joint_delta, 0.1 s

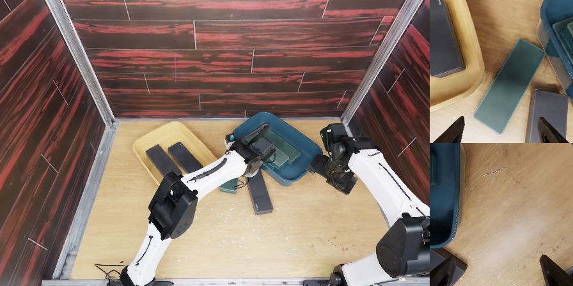R joints 5 87 77 -70 11 46, 303 -307 166, 19 -17 -97, -67 -74 0, 92. L joints -49 125 111 -60 -32 -62, 389 2 125, 55 19 -81, 32 -95 -1, 77. Camera -123 70 896, 63 0 -78, -1 -100 0

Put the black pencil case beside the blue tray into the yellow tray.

R500500500500500500501 L449541557489474489499
